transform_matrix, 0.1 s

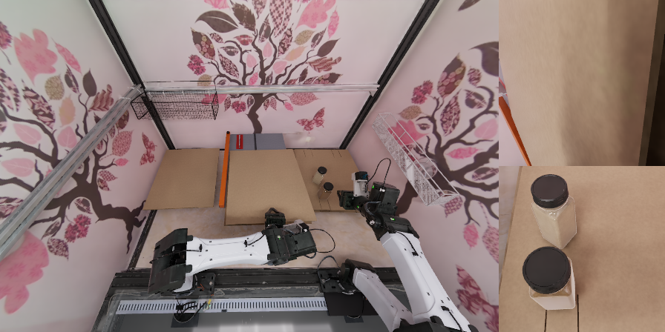R 289 -350 192, 79 -4 -61, -5 -100 -1, 61. L 195 -24 188, 83 -2 -56, -56 2 -83, 49. Camera -58 63 800, 64 0 -77, -2 -100 -1
right matrix: 0.610 -0.053 0.790 0.289 -0.037 -0.999 -0.039 -0.350 0.791 -0.005 -0.611 0.192; gripper: 0.061
left matrix: -0.030 -0.558 0.829 0.195 -1.000 0.024 -0.020 -0.024 -0.009 -0.829 -0.559 0.188; gripper: 0.049

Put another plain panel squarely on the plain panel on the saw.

right matrix: 0.610 -0.053 0.790 0.289 -0.035 -0.999 -0.039 -0.350 0.791 -0.004 -0.611 0.192
left matrix: -0.031 -0.822 0.569 0.182 -0.996 0.072 0.050 -0.005 -0.082 -0.565 -0.821 0.168; gripper: 0.058
